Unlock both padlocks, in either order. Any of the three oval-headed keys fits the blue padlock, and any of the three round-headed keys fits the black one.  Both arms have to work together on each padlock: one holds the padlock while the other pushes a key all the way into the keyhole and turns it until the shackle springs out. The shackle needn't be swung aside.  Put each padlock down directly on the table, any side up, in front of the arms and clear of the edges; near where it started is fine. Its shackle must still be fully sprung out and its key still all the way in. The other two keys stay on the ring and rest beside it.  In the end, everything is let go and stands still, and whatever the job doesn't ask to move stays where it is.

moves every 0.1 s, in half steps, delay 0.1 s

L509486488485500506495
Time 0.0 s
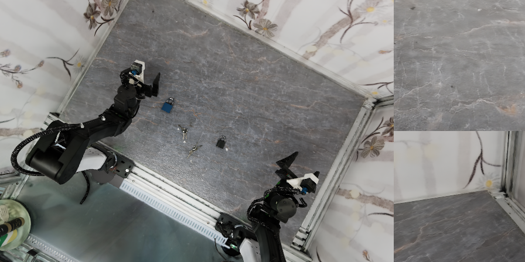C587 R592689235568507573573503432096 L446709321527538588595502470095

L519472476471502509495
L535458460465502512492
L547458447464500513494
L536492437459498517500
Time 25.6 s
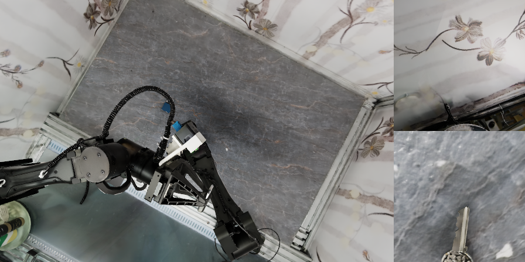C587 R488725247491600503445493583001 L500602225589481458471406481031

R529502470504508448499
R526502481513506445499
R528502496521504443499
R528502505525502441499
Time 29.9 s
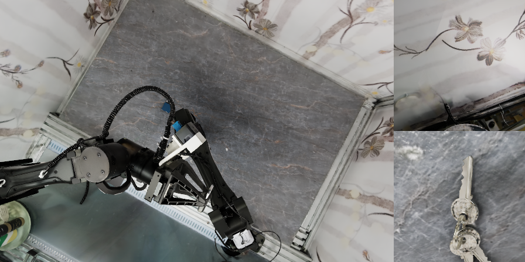C587 R497720246506599484439516578026 L500602225589481458471406481031

R491472505492494543500
R494472506492496543500
R494474506490496549500
R490474503488496554500
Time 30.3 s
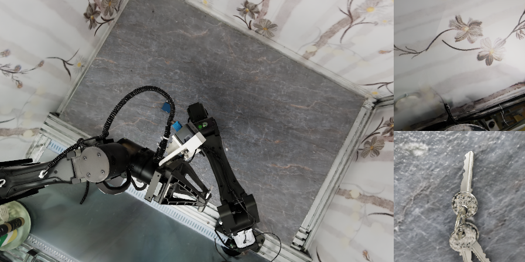C587 R498719247489597478436510577026 L500602225589481458471406481031

R486478499491496541500
R481482494493496529500
R480486493496496518500
R479488491497498511500
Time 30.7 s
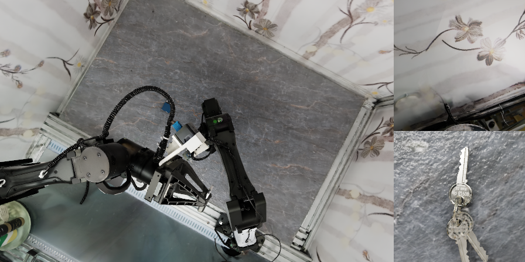C587 R499718248475594475435502576026 L500602225589481458471406481031

R483490493498500508500
R485490494497500506500
R488492495497500506500
R492492498
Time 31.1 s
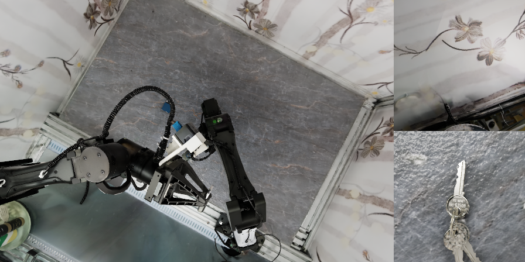C587 R498717247472592474434502575026 L500602225589481458471406481031

R496496500
hold
hold
hold
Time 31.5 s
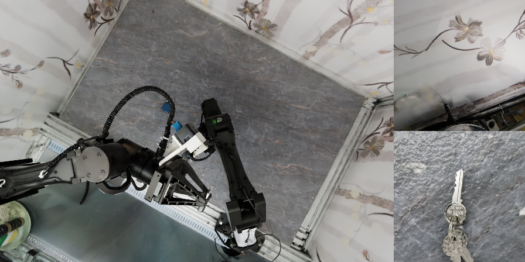C587 R497716247471592474435501576026 L500602225589481458471406481031

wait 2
R484506484502506499500
R469510469502510499500
R470508471502510499500
R470502482505514502500
R475502495511516503500
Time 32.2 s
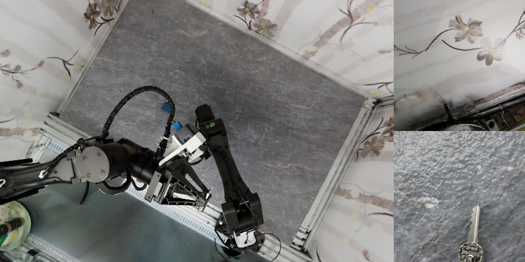C587 R493720241472591471435505576026 L500602225589481458471406481031

R481506494508516502500
R486510499508514502500
R487508505509512504500
R490508507509510504500
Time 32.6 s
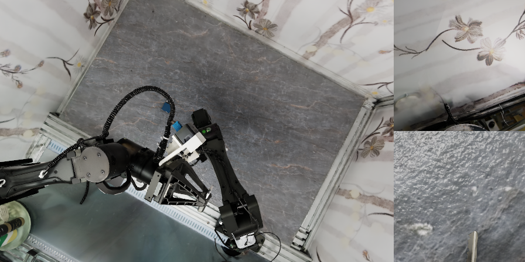C587 R491724239471592472439505579026 L500602225589481458471406481031

R491504509511508503500
R491498509510506501500
R494498506508506502500
R497500506508504502500
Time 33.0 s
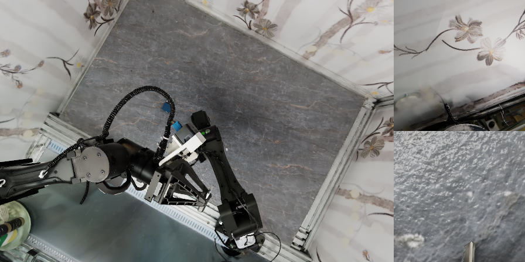C587 R490726239471592474440504580026 L500602225589481458471406481031

R498506505505504502500
R498500505505504502500
R498498505505504502500
R500498504505504502500
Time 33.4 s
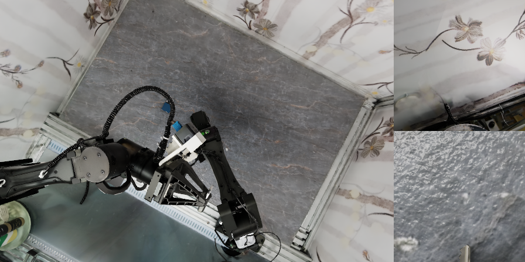C587 R490727239470592474440503580026 L500602225589481458471406481031

R499498503505504502500
hold
R501494502
R500492504
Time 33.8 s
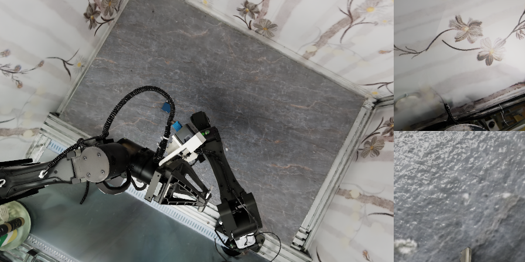C587 R490728239470592475440503580026 L500602225589481458471406481031

R498488505
R498490505
R501496502
hold
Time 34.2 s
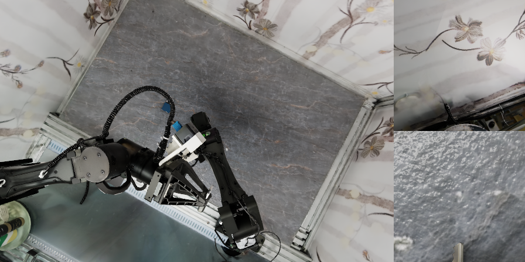C587 R490726240469592477441500581026 L500602225589481458471406481031

hold
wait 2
R502502499
R504504498
R504506498
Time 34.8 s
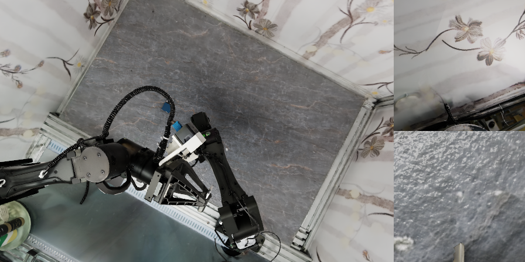C587 R490727240469592477441501581026 L500602225589481458471406481031

R502508499
R501508502
R501508502
R501506502
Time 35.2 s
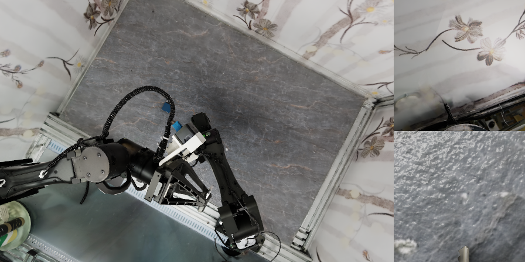C587 R490728239469592477441501581026 L500602225589481458471406481031

R500506500
R500504500
R500504500
hold
hold
hold
hold
hold
hold
hold
hold
R503500501
R503496501
R503498501
R503498501
R503500501
R501502502
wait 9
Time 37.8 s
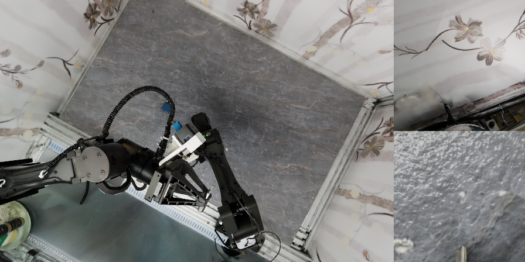C587 R490728240469592478441500581026 L500602225589481458471406481031

hold
hold
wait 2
R502500499499500498474
R502500499499500498474
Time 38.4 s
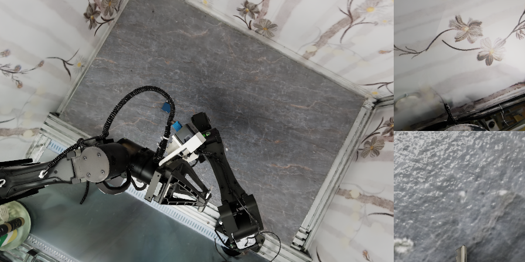C587 R490728240469592477441500581009 L500602225589481458471406481031

R502502499500500500491
hold
hold
hold
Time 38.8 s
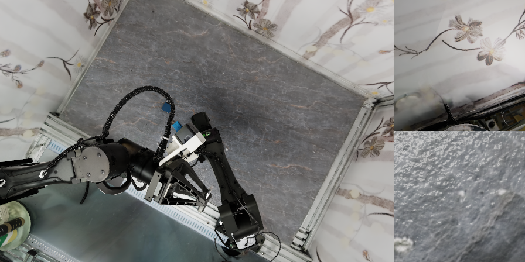C587 R490728240469592477441501581002 L500602225589481458471406481031

R501476497505516497499
R501448497510532497499
R501420493516546496499
R499396498521552497499
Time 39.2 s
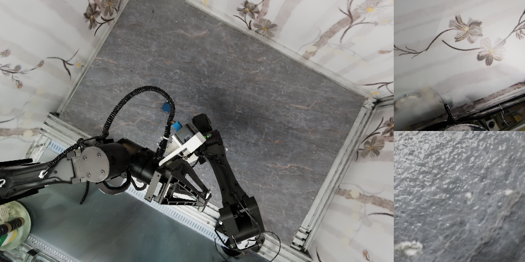C587 R491725238469593480449502586002 L500602225589481458471406481031

R499386498525556500499
R496392493523558501499
R499398485519560506499
R499400482518560508499
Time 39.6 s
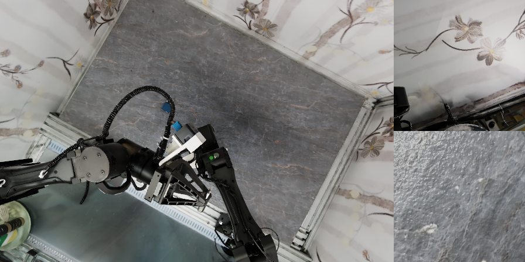C587 R491708235466594497472492596002 L500602225589481458471406481031

R499398482518560513499
R498396480518560516499
R499396478518560520499
R501396477515560524499
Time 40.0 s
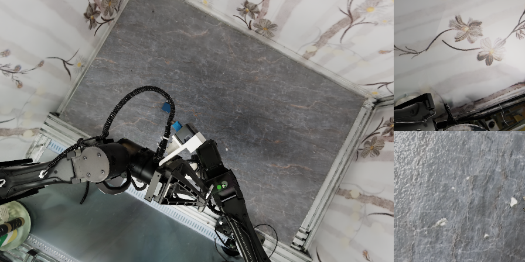C587 R492694230462591514499485599002 L500602225589481458471406481031

R500398475514558526499
R499396473514558529499
R500400470510556531499
R503400469507556535499
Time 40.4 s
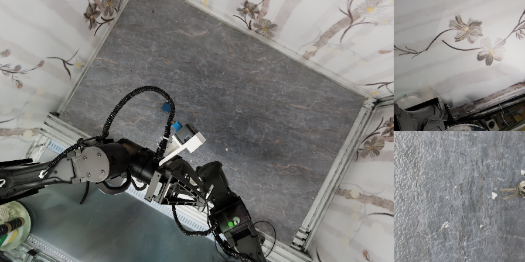C587 R492679224456585529525481595002 L500602225589481458471406481031

R504400470507554537499
R503398471508554539499
R501394472508552544499
R500390475510550547499
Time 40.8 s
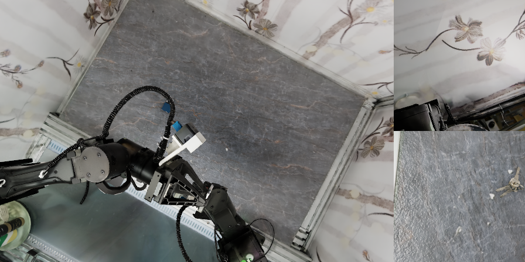C587 R493667217452579539548487587002 L500602225589481458471406481031

R500384479509550550499
R499380482511548553499
R500378484510546556499
R500380484508544557499
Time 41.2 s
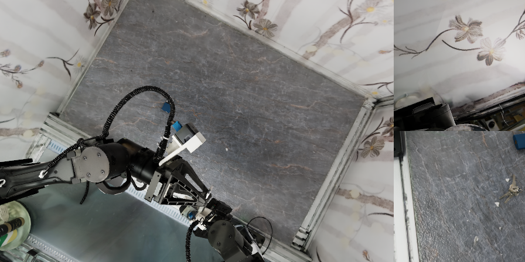C587 R493656210446569548565498576002 L500602225589481458471406481031

R501380486507542560499
R501380488507542562499
R504382491506540565499
R503378494508540569499
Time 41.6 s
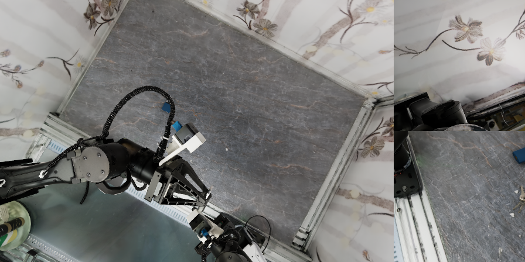C587 R493646205442560555575514564002 L500602225589481458471406481031

R502374499509538570499
R501370502509536575499
R501368506508536578499
R504366507509534579499
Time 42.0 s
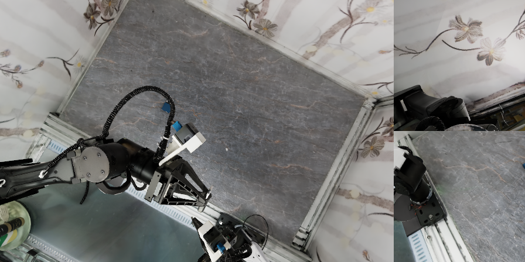C587 R494637202437548561578534553002 L500602225589481458471406481031

R502370508507530580499
R506370511506530583499
R507374512505526584499
R507380512502524583499
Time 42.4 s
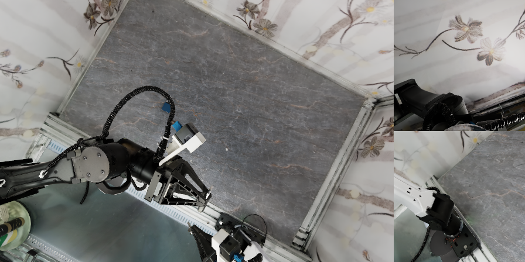C587 R493628201433533566571555544002 L500602225589481458471406481031

R506390515499520582499
R506392515500518584499
R507394517500514584499
R508392519501512586499
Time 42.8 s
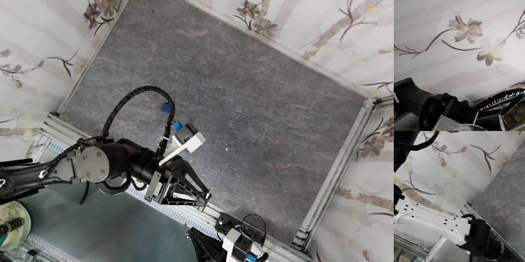C587 R492623203431521569557574535002 L500602225589481458471406481031

R509392520499508587499
R505394518502502588499
R504398512504500579499
R505402504507496571499
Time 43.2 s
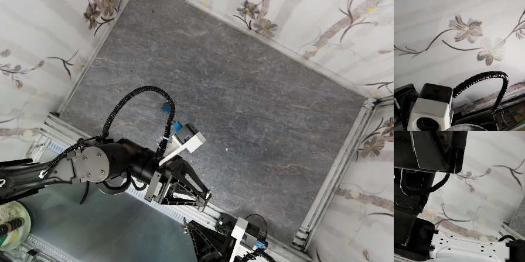C587 R492620208433508573537590524002 L500602225589481458471406481031

R507402501510496565499
R509408500513496561499
R512416496513496550499
R512420489517498539499
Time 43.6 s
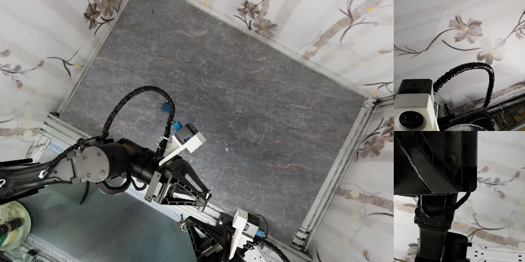C587 R490618211431500573521596520002 L500602225589481458471406481031

R515420485518498533499
R515424485518500529499
R516428487519500526499
R516430487519500526499
